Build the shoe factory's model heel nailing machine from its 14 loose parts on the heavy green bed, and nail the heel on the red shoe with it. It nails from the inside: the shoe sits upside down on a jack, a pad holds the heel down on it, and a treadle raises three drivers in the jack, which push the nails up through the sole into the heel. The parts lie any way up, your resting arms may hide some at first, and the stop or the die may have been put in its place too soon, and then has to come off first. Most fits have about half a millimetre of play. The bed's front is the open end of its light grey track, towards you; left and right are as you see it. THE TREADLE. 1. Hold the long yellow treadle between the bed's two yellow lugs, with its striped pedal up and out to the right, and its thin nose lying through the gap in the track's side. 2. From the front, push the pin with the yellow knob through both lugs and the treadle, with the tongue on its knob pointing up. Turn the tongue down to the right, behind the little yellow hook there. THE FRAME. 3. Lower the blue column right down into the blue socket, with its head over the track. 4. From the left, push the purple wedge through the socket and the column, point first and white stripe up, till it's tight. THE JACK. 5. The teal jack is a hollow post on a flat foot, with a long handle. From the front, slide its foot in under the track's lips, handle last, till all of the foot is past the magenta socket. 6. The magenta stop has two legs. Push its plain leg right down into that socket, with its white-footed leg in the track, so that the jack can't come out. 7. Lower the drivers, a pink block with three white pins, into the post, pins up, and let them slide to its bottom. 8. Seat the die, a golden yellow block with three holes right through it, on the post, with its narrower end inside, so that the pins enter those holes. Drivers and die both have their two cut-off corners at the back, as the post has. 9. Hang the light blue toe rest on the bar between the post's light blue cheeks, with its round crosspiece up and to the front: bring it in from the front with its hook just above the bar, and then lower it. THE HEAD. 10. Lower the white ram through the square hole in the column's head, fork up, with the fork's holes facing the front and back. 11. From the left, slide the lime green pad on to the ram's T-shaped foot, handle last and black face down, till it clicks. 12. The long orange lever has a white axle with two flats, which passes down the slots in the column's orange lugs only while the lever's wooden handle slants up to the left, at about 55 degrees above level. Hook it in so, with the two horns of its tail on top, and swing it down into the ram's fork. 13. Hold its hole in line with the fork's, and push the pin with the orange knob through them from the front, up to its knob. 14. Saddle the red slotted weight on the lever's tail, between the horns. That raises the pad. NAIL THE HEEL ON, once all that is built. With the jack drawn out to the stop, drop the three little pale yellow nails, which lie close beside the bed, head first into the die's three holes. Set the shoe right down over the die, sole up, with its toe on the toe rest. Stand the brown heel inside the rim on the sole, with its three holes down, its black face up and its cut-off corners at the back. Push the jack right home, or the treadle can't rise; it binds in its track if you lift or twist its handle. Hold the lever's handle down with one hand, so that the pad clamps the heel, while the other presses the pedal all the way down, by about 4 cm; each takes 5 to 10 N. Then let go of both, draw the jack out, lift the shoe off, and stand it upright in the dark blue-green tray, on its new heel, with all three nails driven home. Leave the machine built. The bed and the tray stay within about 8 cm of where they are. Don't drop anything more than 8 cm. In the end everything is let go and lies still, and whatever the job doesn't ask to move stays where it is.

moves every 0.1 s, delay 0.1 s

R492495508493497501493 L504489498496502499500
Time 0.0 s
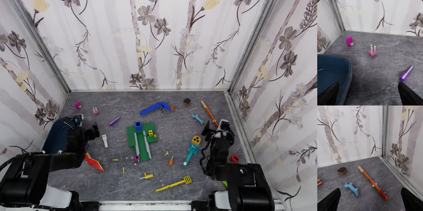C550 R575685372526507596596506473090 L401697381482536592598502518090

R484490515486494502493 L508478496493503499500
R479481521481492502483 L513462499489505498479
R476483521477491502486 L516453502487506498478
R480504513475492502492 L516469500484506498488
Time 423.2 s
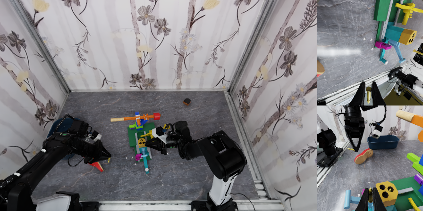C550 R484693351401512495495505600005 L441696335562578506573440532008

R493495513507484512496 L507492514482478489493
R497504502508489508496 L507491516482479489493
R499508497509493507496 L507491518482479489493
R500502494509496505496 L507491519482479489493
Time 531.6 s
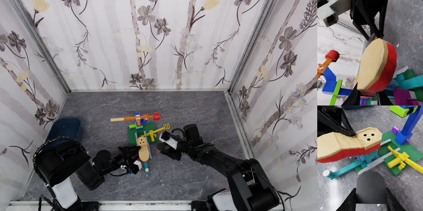C550 R506702348422557525531499595039 L477699347582515555513589457021

L498518496494500505490
L498518496494500505490
L498518496494500505490
L498518496494500505490
L497517496494500505490
L497517497494500505490
L498509499497500503490
L500501500499500501490
L500501500499500501516
L500502500499500501516
L500501500499500501514
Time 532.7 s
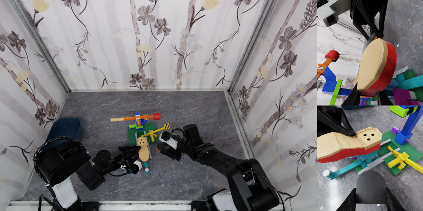C550 R506702348422557525531499595039 L477700347582516555512589456028

L501495501
L501495501
L501494501
L495491493
L488488486502501498500
L478482478503501497500
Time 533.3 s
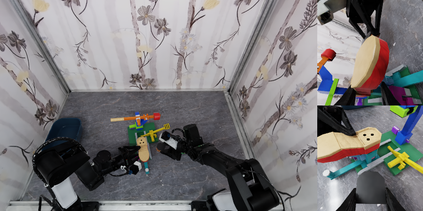C550 R506702348422557525531499595039 L476700346581518555511589455035

L473478475503502497500
L481478482504502496500
R501496493497505497490 L485481496500506496500
R501492487493511494490 L486494506493510499500
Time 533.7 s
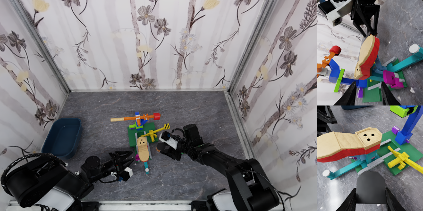C550 R506702348422557525531499595039 L467698339582519555511588454035

R501489487490518491490 L484499516487512499500
R503491492487523490490 L492498519485516497500
R505495500485528489490 L494502521483517494500
R506497504485531488490 L492506520482517492500
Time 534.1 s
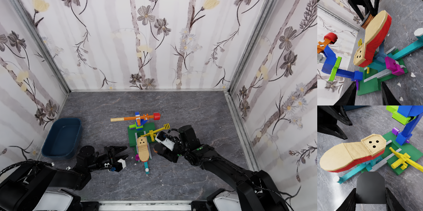C550 R502696344428562530540502592039 L460700346583527549510579439035

R506494506487533489490 L491510515484515490500
R506489508490534490490 L493508513488514489500
R505487511493535491490 L498499506495512491500
R504486513494536492490 L502490502502509493500
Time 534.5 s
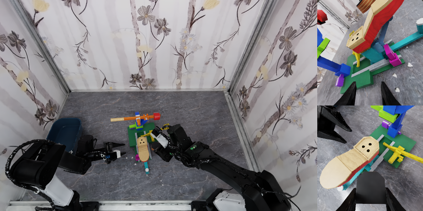C550 R499692344442571539561506579039 L455708353588532535510560421035

R501487515496536493490 L505484500507507495500
R499487516498537494490 L504485502508505497500
R494486517502537496490 L503486504508504497500
R489485518505537497490 L503486504508504497500
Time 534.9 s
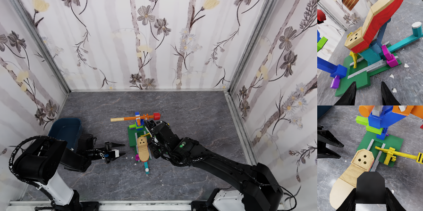C550 R493685346457575551580506560039 L455708352591530530508558419035

R483493519507534498490 L502487505508503498500
R482499520508531499490 L501489506507502499500
R488503518508526499490 L500493504505501499500
R496508516507521499490 L500496503503500500500
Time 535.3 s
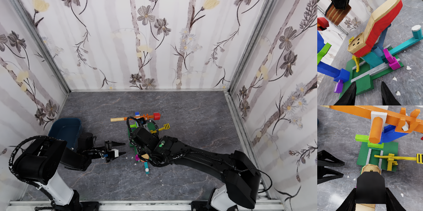C550 R482684349472573562592503539039 L456706353592526529507561421035

R501509514507516499490 L500498501
R503510513506512500490
R501508512506509500490
R502504510506507500490
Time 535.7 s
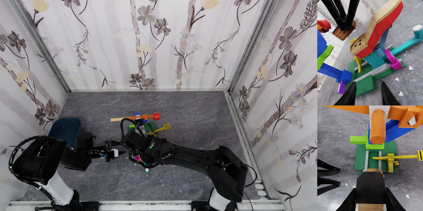C550 R479688351479572566596501528039 L456705353592526529507563423035

R504506508505506499490
R506507506504505499490
R507510505504505498490
R509513505503505497490
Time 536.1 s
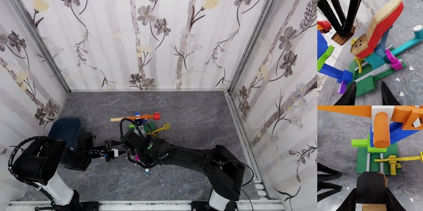C550 R477689352479570568596503527039 L456705353592525529507563423035

R509516504503505497490
R509514504503505497490
R510511504503505497490
R509507504503504497490
